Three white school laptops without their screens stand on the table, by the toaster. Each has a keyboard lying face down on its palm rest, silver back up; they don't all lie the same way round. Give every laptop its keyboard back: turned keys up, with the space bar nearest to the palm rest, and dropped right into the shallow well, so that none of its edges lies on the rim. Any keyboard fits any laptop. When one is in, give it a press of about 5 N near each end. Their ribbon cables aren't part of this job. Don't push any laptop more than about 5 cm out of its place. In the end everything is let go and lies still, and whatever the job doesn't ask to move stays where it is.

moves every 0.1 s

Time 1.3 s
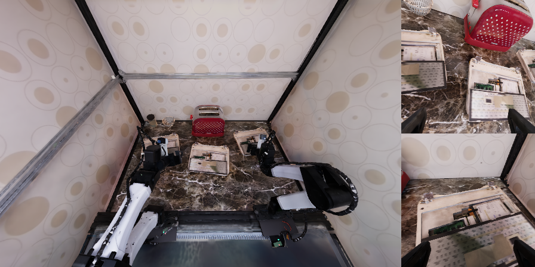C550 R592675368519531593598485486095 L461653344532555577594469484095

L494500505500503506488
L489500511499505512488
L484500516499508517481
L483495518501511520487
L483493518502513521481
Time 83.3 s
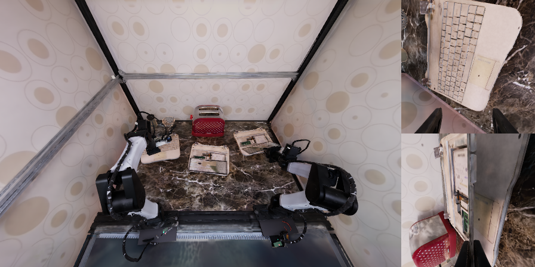C550 R607677364488556582520582447004 L431665361497593537529536411060

R499496497
R499497498
R500497499
R500498500
R500498501
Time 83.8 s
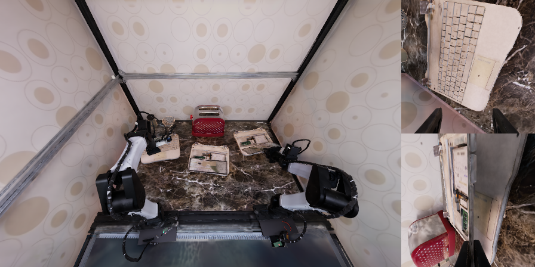C550 R607677363488557582521582446004 L431665361497593537529536411060

R500498501
R501498501
R501498501
R500498501
R500498501
R501498501
R500498501
R500498501
R500498501
R500498501
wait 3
R498479505498501500498
R495460510495502500498
R493444513492503500498
R491445509488505501498
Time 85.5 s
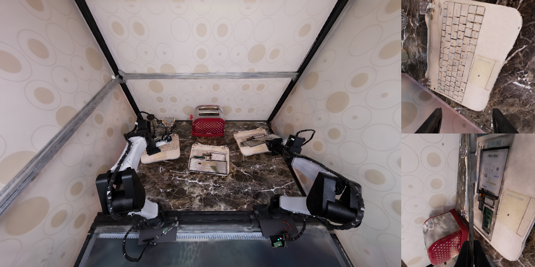C550 R605658369488553584524584450004 L431665361497593537529536411060

R491468501485504501498
R491486497484502499498
R492494496486500497498
R492490500489498496498
R496497501495485477498
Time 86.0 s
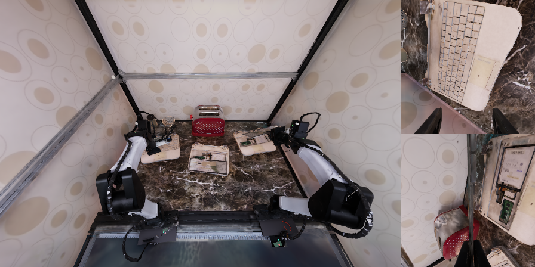C550 R601641373489558581528580447004 L431665361497593537529536411060

R499508499499471460498
R501519496501461446498
R501520497503455439498
R501516499506451435498
R501513500508449433498
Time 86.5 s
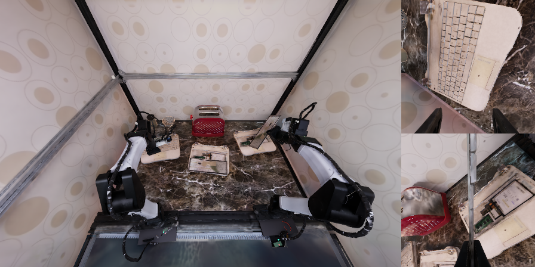C550 R600644370487558581588545482004 L431665361497593537529536411060

R501512501508448432498
R501512501509448432498
R500512501509447432498
R500512501508447433498
R500511501508447433498
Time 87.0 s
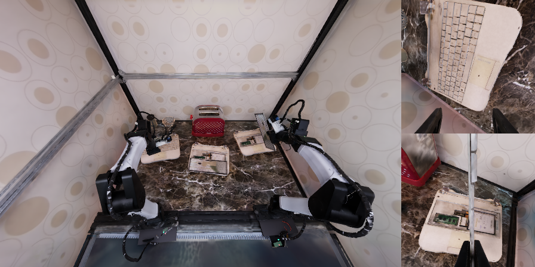C550 R604647368482557580584466543004 L431665361497593537529536411060

R500511501508447433498
R499523510505457446498
R499535520501466459498
R499533519499478474498
R499535522499482480498
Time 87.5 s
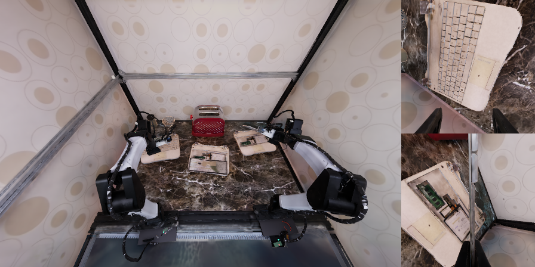C550 R606655372478563574528431567004 L431665361497593537529536411060

R499531525501483481498
R499526522501487486498
R498529521499487486498
R499527519500488487498
R498527520500488488498
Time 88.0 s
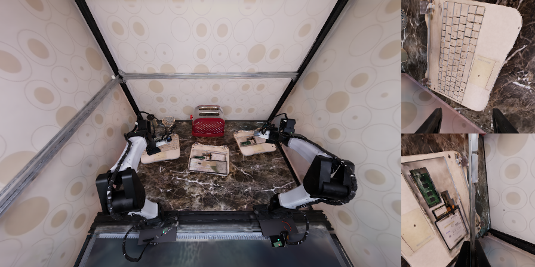C550 R607664380476567571504428569004 L431665361497593537529536411060

R499524514499491491498
R499522510499493492498
R498519508499493493498
R498520508499494494498
R498522507498494495498
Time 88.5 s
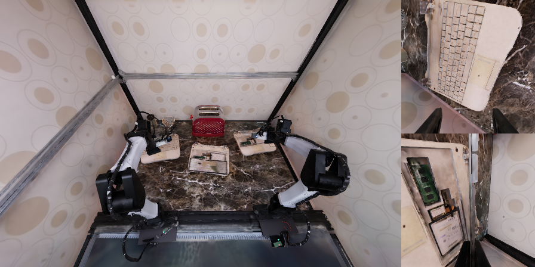C550 R608669384476568569491427568004 L431665361497593537529536411060

R498521505498495495498
R498520505498495496498
R497519504498496496498
R497521504497496496498
R497519503497497497498
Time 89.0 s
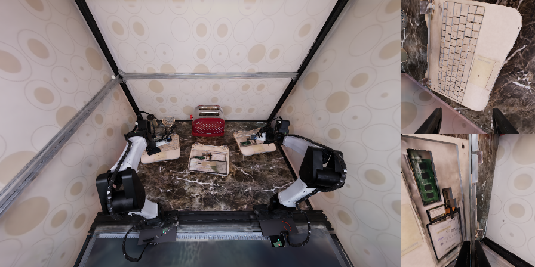C550 R608672385476569568484428567004 L431665361497593537529536411060

R497517502497498498498
R498514501497499499498
R498513500
R498513500497500500498
R498513500497500500498
